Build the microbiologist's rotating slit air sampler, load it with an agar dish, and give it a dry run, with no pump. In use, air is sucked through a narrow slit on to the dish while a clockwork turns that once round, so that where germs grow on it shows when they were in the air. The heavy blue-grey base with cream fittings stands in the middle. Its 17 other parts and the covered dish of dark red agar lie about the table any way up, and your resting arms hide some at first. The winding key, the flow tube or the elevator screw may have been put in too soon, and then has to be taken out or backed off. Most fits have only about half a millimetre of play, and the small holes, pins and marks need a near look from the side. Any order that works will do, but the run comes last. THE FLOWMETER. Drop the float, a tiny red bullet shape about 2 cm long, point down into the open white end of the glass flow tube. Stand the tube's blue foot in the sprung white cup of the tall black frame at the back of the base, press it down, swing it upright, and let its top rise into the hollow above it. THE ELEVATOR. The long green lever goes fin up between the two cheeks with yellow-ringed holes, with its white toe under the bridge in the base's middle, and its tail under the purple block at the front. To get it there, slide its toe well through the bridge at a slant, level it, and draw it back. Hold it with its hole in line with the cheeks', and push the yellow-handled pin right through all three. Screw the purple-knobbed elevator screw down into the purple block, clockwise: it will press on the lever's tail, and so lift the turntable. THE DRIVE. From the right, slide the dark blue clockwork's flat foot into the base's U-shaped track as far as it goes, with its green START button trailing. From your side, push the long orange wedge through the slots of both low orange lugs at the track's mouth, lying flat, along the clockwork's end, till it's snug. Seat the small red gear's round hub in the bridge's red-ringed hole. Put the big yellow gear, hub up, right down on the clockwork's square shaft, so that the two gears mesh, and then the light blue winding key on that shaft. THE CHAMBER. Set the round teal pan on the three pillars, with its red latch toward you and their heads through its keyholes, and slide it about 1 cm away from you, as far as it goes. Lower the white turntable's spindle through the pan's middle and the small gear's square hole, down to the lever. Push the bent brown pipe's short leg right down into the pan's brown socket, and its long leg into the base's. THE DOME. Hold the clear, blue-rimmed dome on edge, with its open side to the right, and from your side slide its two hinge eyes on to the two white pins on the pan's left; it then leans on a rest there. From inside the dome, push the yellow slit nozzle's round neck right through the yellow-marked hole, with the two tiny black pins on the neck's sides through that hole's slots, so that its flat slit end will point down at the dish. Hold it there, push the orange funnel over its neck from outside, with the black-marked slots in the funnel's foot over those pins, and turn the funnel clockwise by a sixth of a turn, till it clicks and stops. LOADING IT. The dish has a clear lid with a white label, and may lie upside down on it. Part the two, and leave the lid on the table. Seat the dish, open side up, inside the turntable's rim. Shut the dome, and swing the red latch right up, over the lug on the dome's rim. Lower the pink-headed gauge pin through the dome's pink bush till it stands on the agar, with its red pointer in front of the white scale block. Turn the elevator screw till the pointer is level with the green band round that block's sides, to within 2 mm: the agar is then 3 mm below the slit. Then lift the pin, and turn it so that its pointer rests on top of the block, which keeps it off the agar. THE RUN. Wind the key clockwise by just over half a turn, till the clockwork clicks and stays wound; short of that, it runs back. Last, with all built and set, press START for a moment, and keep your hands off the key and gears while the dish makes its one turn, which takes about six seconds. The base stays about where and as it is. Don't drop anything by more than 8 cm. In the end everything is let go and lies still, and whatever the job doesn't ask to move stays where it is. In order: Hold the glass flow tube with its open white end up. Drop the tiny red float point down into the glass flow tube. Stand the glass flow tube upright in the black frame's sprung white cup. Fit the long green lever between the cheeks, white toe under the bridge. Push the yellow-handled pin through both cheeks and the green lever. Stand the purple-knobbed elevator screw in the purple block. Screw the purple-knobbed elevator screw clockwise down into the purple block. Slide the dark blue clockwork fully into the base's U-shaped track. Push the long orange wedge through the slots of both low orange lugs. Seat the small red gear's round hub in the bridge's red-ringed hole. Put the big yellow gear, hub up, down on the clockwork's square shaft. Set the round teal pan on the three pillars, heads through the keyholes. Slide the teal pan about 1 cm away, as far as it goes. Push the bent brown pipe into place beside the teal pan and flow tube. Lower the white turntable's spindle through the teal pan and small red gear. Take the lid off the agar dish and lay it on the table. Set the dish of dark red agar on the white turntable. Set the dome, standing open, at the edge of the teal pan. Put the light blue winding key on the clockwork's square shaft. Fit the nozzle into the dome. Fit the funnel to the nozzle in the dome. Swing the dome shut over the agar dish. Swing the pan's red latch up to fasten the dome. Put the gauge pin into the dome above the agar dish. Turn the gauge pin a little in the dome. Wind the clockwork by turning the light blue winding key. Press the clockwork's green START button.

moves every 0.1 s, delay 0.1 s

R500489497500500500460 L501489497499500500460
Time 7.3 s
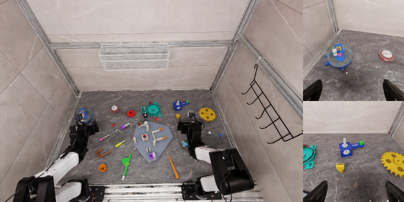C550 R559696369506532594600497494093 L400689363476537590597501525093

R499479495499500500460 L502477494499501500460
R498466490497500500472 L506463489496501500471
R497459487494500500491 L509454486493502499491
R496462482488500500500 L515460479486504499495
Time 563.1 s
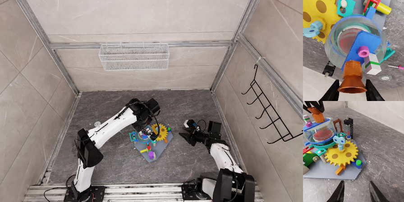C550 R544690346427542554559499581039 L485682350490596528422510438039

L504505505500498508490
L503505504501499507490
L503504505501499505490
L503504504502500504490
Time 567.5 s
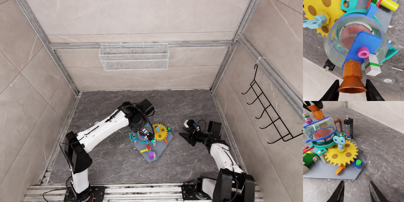C550 R544690346427542554559499581039 L482681351499594535424522439039

L505499509501499508490
L506500509501499508490
L506500509501499509490
L505499508502499508490
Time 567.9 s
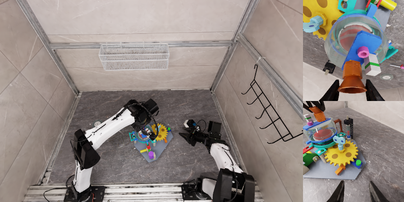C550 R544690346427542554559499581039 L484682352491594532422514438039

L505499508502499508490
L504499507502499507490
L504499508502499507490
L503499507502499506490
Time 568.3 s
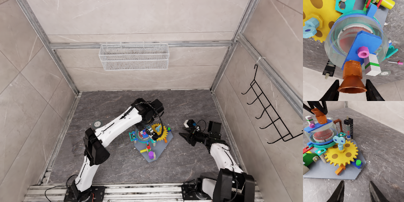C550 R544690346427542554559499581039 L485683352483594529422505438039

L502498507503499504490
L501497507504500502490
L500497506504500500490
L500497506504500500490
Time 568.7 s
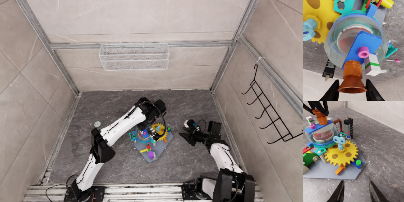C550 R544690346427542554559499581039 L486683352479594528422501438039

L501497506504500500490
L500497506504500500490
L500497506504500500490
L500497506504500500490
L501498503502500500490
L501499500501501500490
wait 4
L501499500501501500525
L500499500501500500525
L501501495497500499517
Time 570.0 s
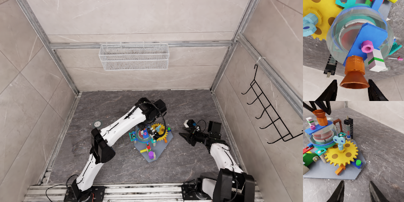C550 R544690346427542554559499581039 L486682355478591534422504438054

L499505484491501499500
L500506482490501498500
L500506482490501498500
L501504484491501498500
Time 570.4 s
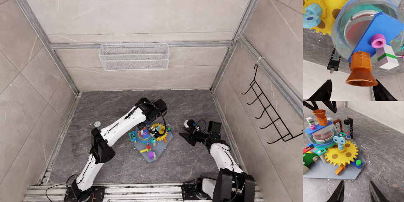C550 R544690346427542554559499581039 L486682357477590536422505438062

L501501487492501497500
L502500490494500498500
L501499494497500498500
L500498496
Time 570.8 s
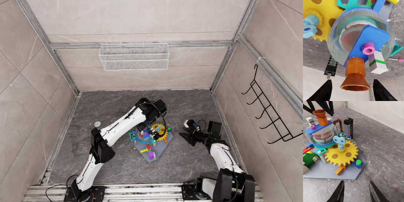C550 R544690346427542554559499581039 L487683354479593531422503438062

L498500497
L498501498
L498502499
L498502499
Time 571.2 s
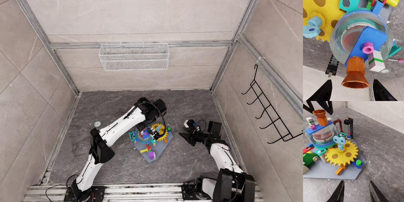C550 R544690346427542554559499581039 L487682353480593531422504438062

L498502499
L498502499
L498502499
L498502498
L498502498
L498502498
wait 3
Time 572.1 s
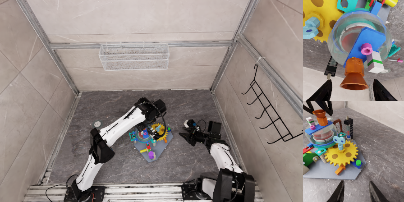C550 R544690346427542554559499581039 L487683353480593530422503438062

hold
L500499499
L500498499501501500500
L500497499501500499500
L500496499502500498500
L501493501503500497500
L503492502505500496500
L506491505506500494500
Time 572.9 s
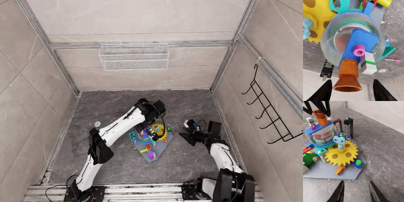C550 R544690346427542554559499581039 L485683351478593529422500438062

L507492507507500494500
L510492510508500492500
L511492511508500492500
L511492511508500492500
